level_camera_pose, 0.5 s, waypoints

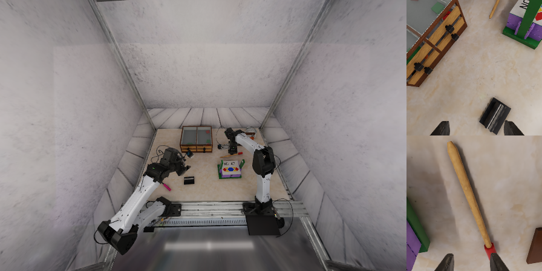R 235 812 516, 10 99 10, 11 -11 99, 35. L -108 666 334, 45 75 49, 60 15 -78, 50. Camera 902, 0 76 65, 100 0 0
R559703379510599510511489599035 L473666333545575549560515422050

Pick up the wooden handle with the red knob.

R559711382519598505480499598034 L473666333545574549560515422050
